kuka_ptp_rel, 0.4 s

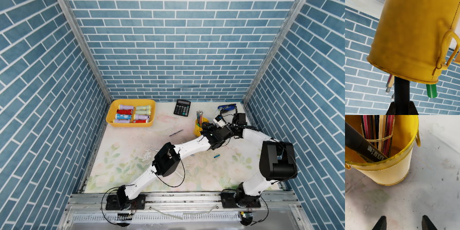R joints -3 94 56 -19 -30 -39, 390 -242 86, 49 47 -73, 70 -72 0, 39. L joints -63 146 132 -36 -64 114, 400 -148 153, 93 15 -34, -27 91 -32, 15. Camera -126 64 883, 64 -1 -77, -2 -100 0

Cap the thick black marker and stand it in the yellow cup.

R: GRIP(39.5)
L: PTP_REL {A1 0.04, A2 -0.06, A3 -0.21, A4 0.19, A5 0.03, A6 0.09}
L: GRIP(0.0)
